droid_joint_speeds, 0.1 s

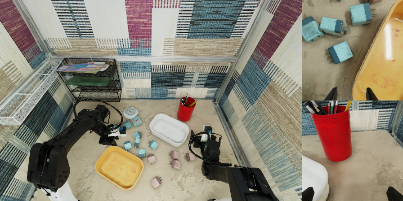R joints -1 86 17 55 2 3, 381 -324 108, 97 -7 -25, -8 -100 -4, 92. L joints -11 105 86 -68 26 80, 330 165 113, -6 -44 -90, -100 4 5, 38. Camera -44 -18 840, 69 -2 -73, -2 -100 1

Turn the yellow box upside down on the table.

[0.00, 0.00, 0.00, 0.00, 0.00, 0.00, 0.00, -0.09, 0.44, 0.40, -0.41, 0.15, 0.60, 0.58]
